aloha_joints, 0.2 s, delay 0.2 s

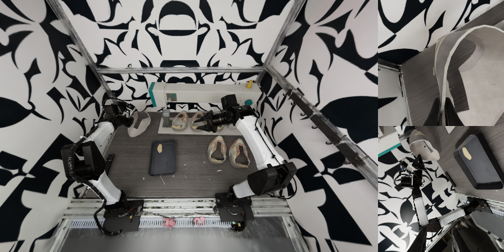R joints 9 87 94 -65 -56 68, 311 -117 331, 17 86 -48, -58 -30 -76, 29. L joints 9 107 85 -17 12 38, 529 332 173, 75 -12 -65, -44 -83 -35, 5. Camera -71 -41 802, 62 -5 -78, -7 -100 1
[0.149, 1.870, 1.476, -0.290, 0.202, 0.667, 0.06, 0.158, 1.516, 1.637, -1.131, -0.978, 1.184, 0.32]

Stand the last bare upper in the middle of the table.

[0.169, 1.609, 1.160, 0.010, 0.401, 0.710, 0.00, 0.158, 1.516, 1.637, -1.131, -0.978, 1.184, 0.33]
